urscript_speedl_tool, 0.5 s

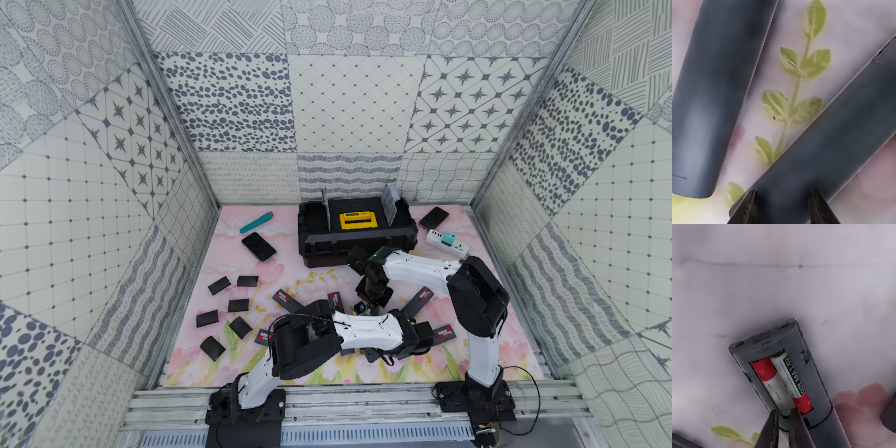R 134 842 388, 3 100 2, 83 -1 -56, 5. L 114 847 267, -21 92 33, 85 1 53, 30. Camera 877, 1 76 65, 100 -2 0

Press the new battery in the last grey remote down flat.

speedl(in_tool([-0.004, 0.001, -0.011, 0.00, 0.00, 0.00]), a=5) # right
rq_move(241) # right
speedl(in_tool([0.000, 0.000, 0.000, 0.00, 0.00, 0.00]), a=5) # left
rq_move(172) # left
